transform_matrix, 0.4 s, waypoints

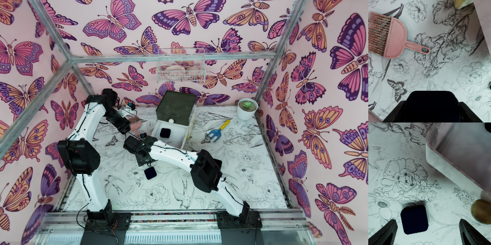R 274 120 114, 37 9 -92, 32 -95 3, 78. L 431 269 182, 19 -17 -97, -67 -74 0, 59. Camera -126 -66 895, 63 1 -78, -1 -100 -2
right matrix: 0.873 0.319 0.369 0.274 0.306 -0.947 0.093 0.120 0.380 0.032 -0.925 0.114; gripper: 0.078
left matrix: 0.716 -0.673 0.186 0.431 -0.652 -0.740 -0.167 0.269 0.250 -0.002 -0.968 0.182; gripper: 0.059

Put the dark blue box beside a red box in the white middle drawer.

right matrix: 0.847 0.473 0.242 0.233 0.450 -0.881 0.146 0.139 0.282 -0.015 -0.959 0.064
left gripper: 0.055
